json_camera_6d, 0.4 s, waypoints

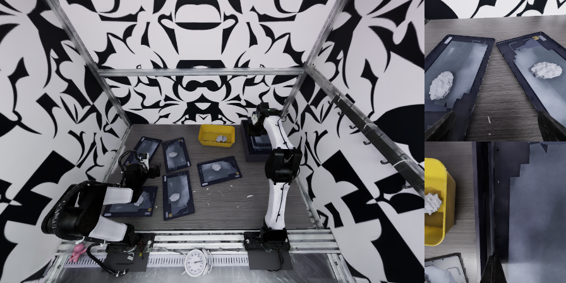R 246 -42 880, -6 31 95, 100 3 5, 2. L -358 134 846, 2 -40 92, 100 4 0, 94. Camera 801, 1 -62 -78
{"right": {"position": [0.246, -0.042, 0.880], "rotation": [0.016, -0.949, 0.315, 0.998, 0.035, 0.053], "gripper": 0.002}, "left": {"position": [-0.358, 0.134, 0.846], "rotation": [0.039, -0.915, -0.403, 0.999, 0.042, 0.002], "gripper": 0.094}}

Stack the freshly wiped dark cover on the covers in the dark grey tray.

{"right": {"position": [0.242, -0.036, 0.882], "rotation": [0.014, -0.940, 0.340, 0.996, 0.042, 0.076], "gripper": 0.000}, "left": {"position": [-0.358, 0.134, 0.846], "rotation": [0.040, -0.914, -0.403, 0.999, 0.043, 0.001], "gripper": 0.094}}
